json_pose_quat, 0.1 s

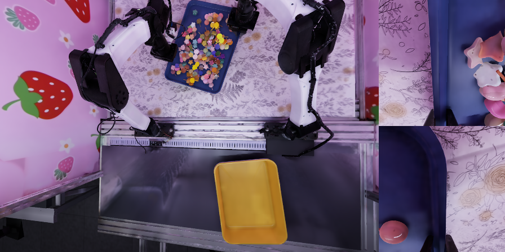R 415 -93 59, -1 -1 -100, -32 -95 1, 11. L 325 210 62, 0 -1 -100, -33 -94 1, 10. Camera 5 6 701, 2 17 -98, 1 -98 -17
{"right": {"position": [0.415, -0.093, 0.059], "rotation": [0.003, 0.986, -0.165, -0.003], "gripper": 0.011}, "left": {"position": [0.325, 0.210, 0.062], "rotation": [0.007, 0.986, -0.167, 0.002], "gripper": 0.010}}

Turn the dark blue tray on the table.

{"right": {"position": [0.403, -0.097, 0.058], "rotation": [0.003, 0.983, -0.184, -0.003], "gripper": 0.000}, "left": {"position": [0.328, 0.211, 0.060], "rotation": [0.004, 0.981, -0.193, -0.002], "gripper": 0.000}}
